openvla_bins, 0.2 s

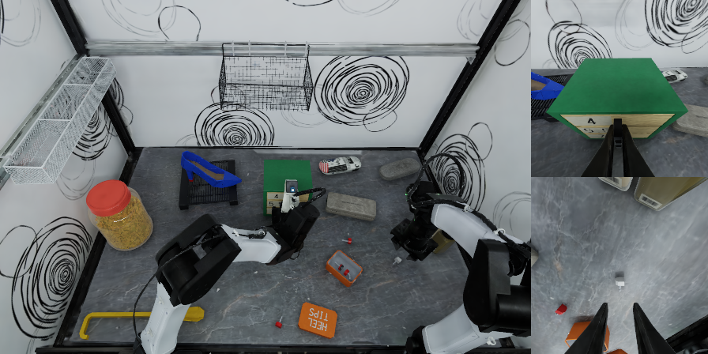R 395 212 860, 6 60 79, 59 62 -52, 34. L 69 73 915, 1 -49 87, 100 3 0, 12. Camera 861, 1 -64 -76

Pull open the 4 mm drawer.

128 128 128 128 128 128 94 128 128 128 127 128 128 0
